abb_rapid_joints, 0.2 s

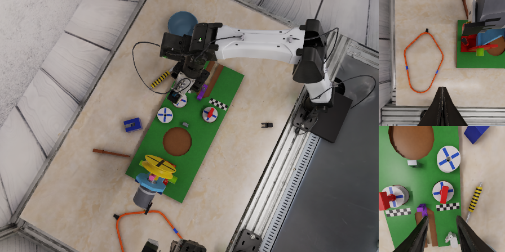R joints 17 127 112 -67 -14 -68, 434 -134 100, 7 27 -96, 99 -9 5, 51. L joints -2 63 62 -66 0 -3, 242 301 195, 41 0 -91, 2 -100 1, 0. Camera 318 72 845, 6 -12 -99, -89 -46 0
T_ROB_R: MoveAbsJ [16.9,126.5,112.2,-67.4,-13.7,-68.0], vmax, fine, tool0;
T_ROB_R: g_MoveTo 51.1;
T_ROB_L: MoveAbsJ [-1.9,62.6,62.2,-65.7,-0.4,-2.8], vmax, fine, tool0;
T_ROB_L: g_MoveTo 0.0;

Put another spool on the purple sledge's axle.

T_ROB_R: MoveAbsJ [20.2,132.3,123.9,-72.9,-15.4,-59.7], vmax, fine, tool0;
T_ROB_R: g_MoveTo 69.0;
